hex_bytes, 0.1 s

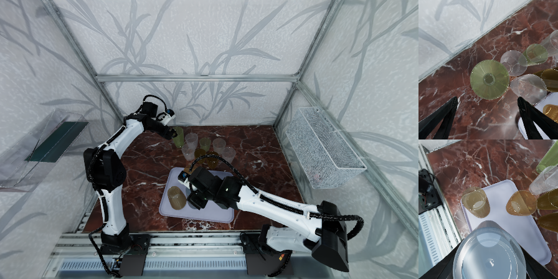R -64 619 219, -52 81 28, 47 0 88, 69. L -233 625 580, 36 81 46, 78 1 -63, 95. Camera 799, 0 77 64, 100 0 0

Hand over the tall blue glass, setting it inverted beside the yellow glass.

7EE80081B7FE80181172C80A80281D800800800000
